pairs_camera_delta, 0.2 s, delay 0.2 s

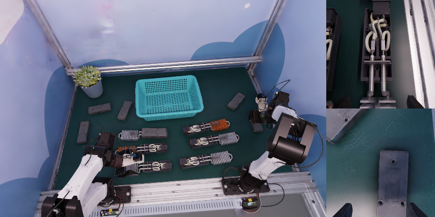R 488 50 1015, 1 13 99, 100 -1 -1, 66. L -123 264 885, 69 37 62, 5 83 -56, 67. Camera 936, -3 -57 -82

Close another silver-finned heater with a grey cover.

R: position x=+19 y=-7 z=+7 rotation rx=+1.1 ry=+2.1 rz=+1.3 grip=+1 | L: rotation rx=+0.0 ry=+0.0 rz=+0.0 grip=-2
